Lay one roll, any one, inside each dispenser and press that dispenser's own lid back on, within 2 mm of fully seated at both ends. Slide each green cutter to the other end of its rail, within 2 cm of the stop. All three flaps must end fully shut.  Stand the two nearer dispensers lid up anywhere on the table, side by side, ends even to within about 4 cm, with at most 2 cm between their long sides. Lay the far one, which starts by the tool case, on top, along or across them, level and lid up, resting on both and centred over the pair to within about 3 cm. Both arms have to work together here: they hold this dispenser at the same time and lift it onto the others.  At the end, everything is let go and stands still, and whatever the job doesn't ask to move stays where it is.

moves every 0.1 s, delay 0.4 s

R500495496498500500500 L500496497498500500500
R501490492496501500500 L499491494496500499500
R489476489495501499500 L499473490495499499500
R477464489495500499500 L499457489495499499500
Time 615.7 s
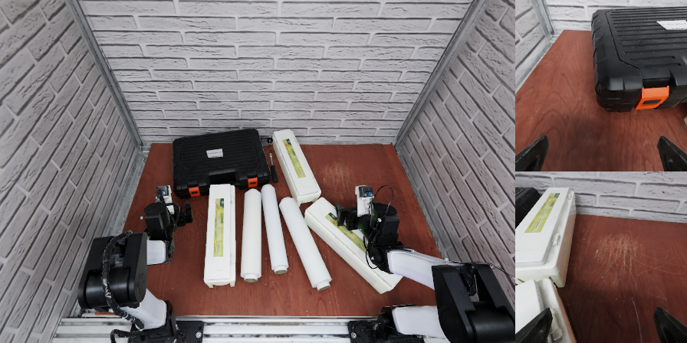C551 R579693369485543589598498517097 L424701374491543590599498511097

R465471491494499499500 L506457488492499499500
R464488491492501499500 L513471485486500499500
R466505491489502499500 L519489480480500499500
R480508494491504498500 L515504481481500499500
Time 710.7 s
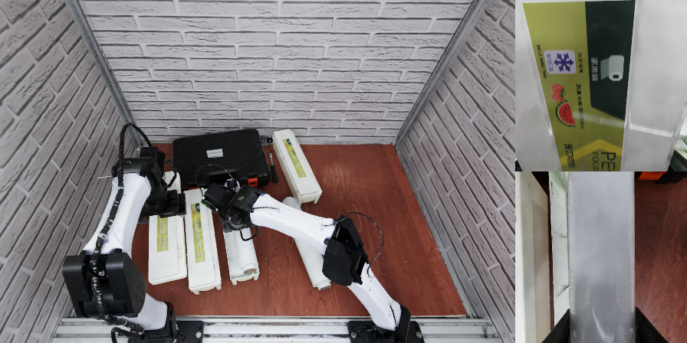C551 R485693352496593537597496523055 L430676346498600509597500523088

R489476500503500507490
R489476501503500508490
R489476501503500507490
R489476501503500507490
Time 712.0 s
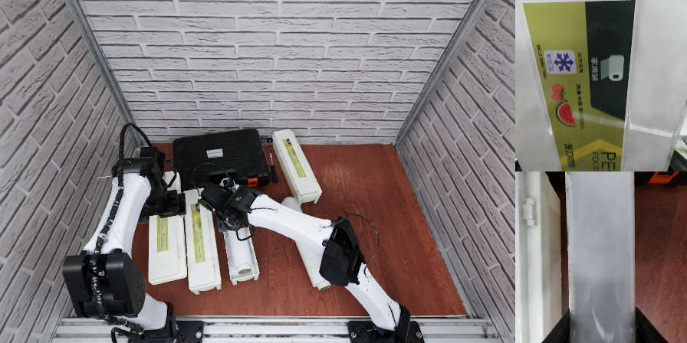C551 R481691352492592537597500522055 L430676346498600509597500523088

R500496501
hold
hold
R500503500
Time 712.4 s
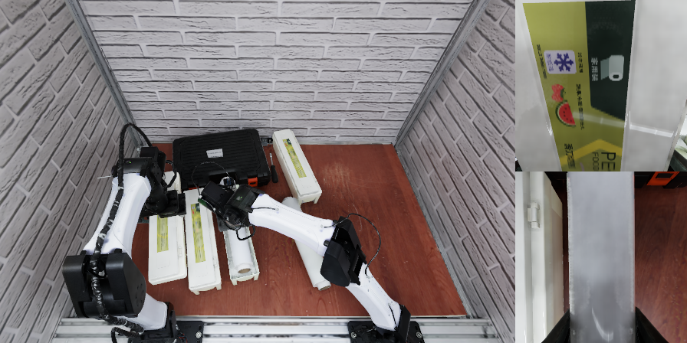C551 R481689352490592538598501522055 L430676346498600509597500523088

R500503500
R501502500
R501502500
R501503500
R501502500
R501502500
R501502500
R500509502
R500515504501500500490
R500523504
R501526504
R500522505501501501490
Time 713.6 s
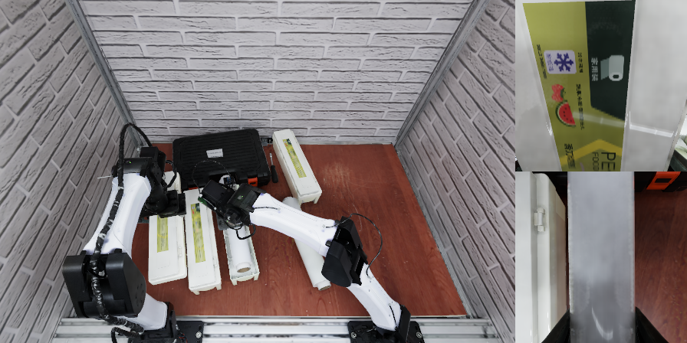C551 R481689353489592539598502522055 L430676346498600509597500523088

R498516506501501503490
R497509506502501503490
R498512506
R498516506
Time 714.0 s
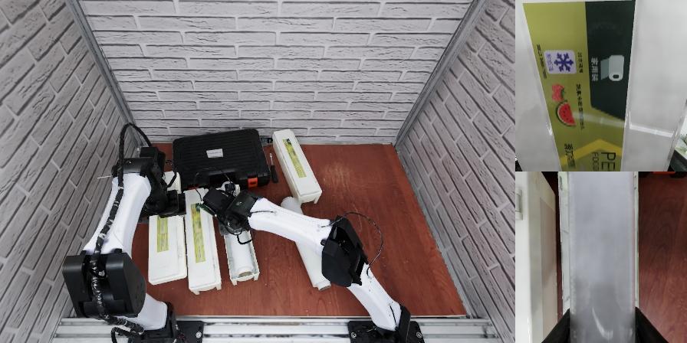C551 R482698352492592537598500522055 L430676346498600509597500523088

R499518506
R499518506
R500515506
R500515505501501499490
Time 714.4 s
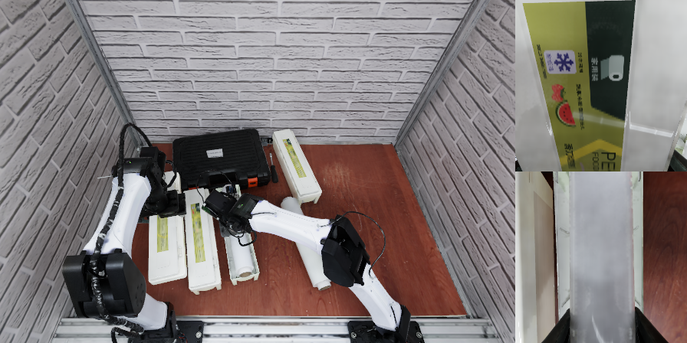C551 R482700352490592538598502522055 L430676346498600509597500523088

R501516505
R502518505
R502519505
R502519505
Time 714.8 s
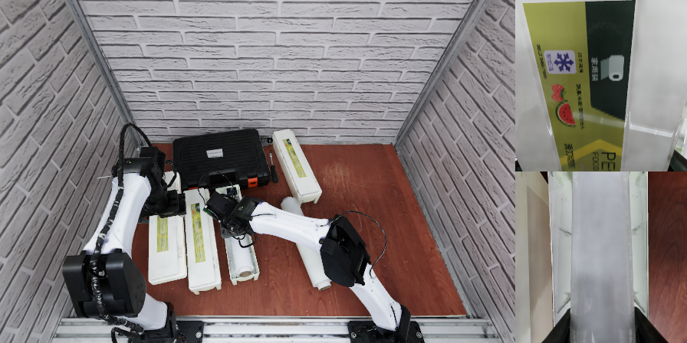C551 R482702352489592537598503522055 L430676346498600509597500523088

R502519504500501497490
R503518504500501497490
R503518504500501497490
R503518504500501497490
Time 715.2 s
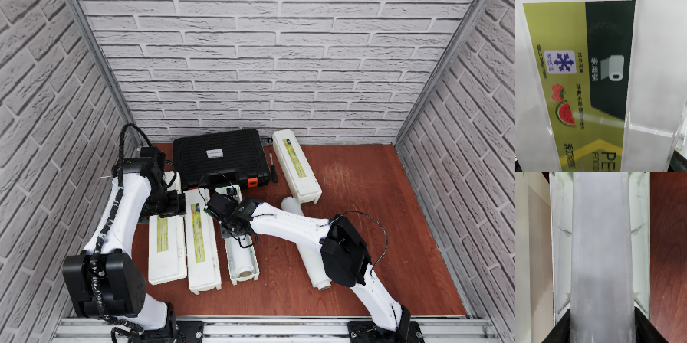C551 R482703352488592538597504522055 L430676346498600509597500523088

R503518504500501497490
R503518503500501497490
R502517503500501497490
R502517503500501497490
R502517503500501497490
R502516502500501497490
R503516502500501497490
R507507492495499496490
R509500487493498497490
R509499487492498497490
